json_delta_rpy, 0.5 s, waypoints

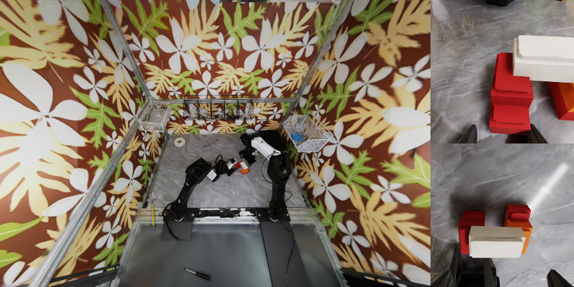R 347 -166 107, -11 3 -99, -86 -51 8, 82. L 354 -94 12, 44 -81 -38, -88 -48 2, 45. Camera -138 52 922, 64 2 -77, 0 -100 -2

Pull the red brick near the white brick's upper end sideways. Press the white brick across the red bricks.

{"right": {"position": {"x": 9.4, "y": -1.7, "z": 22.5}, "rotation": {"roll": 1.1, "pitch": -3.3, "yaw": -0.9}, "grip": 0.89}, "left": {"position": {"x": -16.8, "y": 33.7, "z": 33.9}, "rotation": {"roll": -0.7, "pitch": -1.1, "yaw": 0.2}, "grip": 0.49}}
